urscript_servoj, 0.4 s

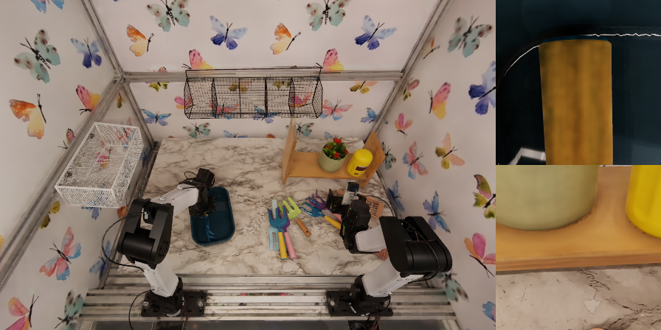R joints 1 93 15 62 8 0, 371 -322 96, 95 -13 -28, -13 -99 3, 93. L joints -14 101 59 -37 -5 -28, 330 237 34, 21 5 -98, 24 -97 0, 21. Camera -108 55 894, 62 0 -79, 0 -100 -1
servoj([0.0124, 1.6290, 0.2683, 1.0895, 0.1319, -0.0010]) # right
rq_move(0) # right
servoj([-0.2435, 1.7561, 1.0344, -0.6487, -0.0904, -0.4888]) # left
rq_move(197) # left

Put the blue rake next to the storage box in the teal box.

servoj([-0.2435, 1.7546, 1.0344, -0.6487, -0.0904, -0.4888]) # left
rq_move(163) # left
